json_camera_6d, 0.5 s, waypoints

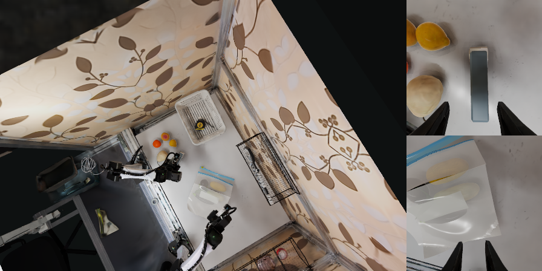R 91 488 1180, 15 -8 99, 76 65 -6, 28. L -202 190 1289, 15 -25 96, 86 51 0, 61. Camera 1404, 0 -11 -99
{"right": {"position": [0.091, 0.488, 1.180], "rotation": [0.633, -0.758, -0.158, 0.759, 0.648, -0.063], "gripper": 0.028}, "left": {"position": [-0.202, 0.190, 1.289], "rotation": [0.491, -0.821, -0.292, 0.858, 0.513, 0.001], "gripper": 0.061}}

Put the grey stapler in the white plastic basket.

{"right": {"position": [0.091, 0.488, 1.180], "rotation": [0.633, -0.757, -0.159, 0.759, 0.648, -0.063], "gripper": 0.028}, "left": {"position": [-0.191, 0.186, 1.354], "rotation": [0.451, -0.839, -0.304, 0.877, 0.480, -0.023], "gripper": 0.060}}
